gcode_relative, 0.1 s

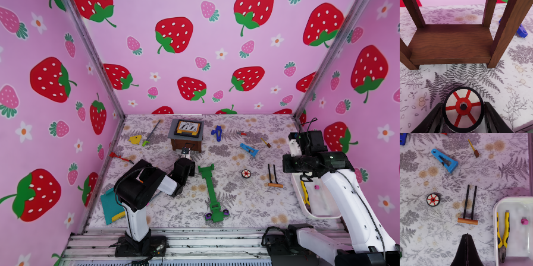R 259 -297 219, 49 -1 -87, 0 -100 1, 0. L 387 128 31, 85 -13 -51, -15 -99 0, 49. Camera -122 61 885, 64 0 -77, -1 -100 -1

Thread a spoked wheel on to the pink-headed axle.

T2 G91 G1 X-11.9 Y4.0 Z-0.3 A0.3 B0.1 C1.0 S5.0
